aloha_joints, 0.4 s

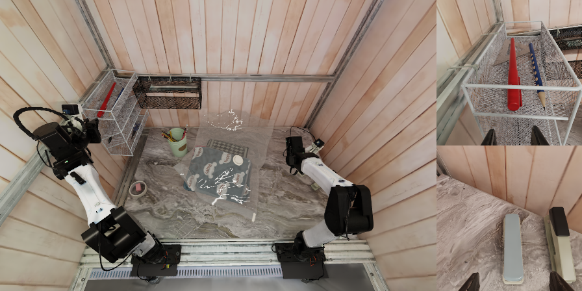R joints 4 90 62 -27 50 48, 375 -408 164, 41 -73 -54, -87 -49 0, 59. L joints 44 81 83 -11 37 12, 380 524 414, 99 11 -13, 9 -99 -12, 29. Camera -121 55 881, 63 -2 -78, -1 -100 1
[0.769, 1.414, 1.457, -0.197, 0.644, 0.209, 0.32, 0.070, 1.571, 1.081, -0.475, 0.873, 0.836, 0.65]

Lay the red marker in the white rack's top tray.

[0.819, 1.318, 1.362, -0.225, 0.711, 0.221, 0.33, 0.070, 1.571, 1.081, -0.475, 0.873, 0.836, 0.65]
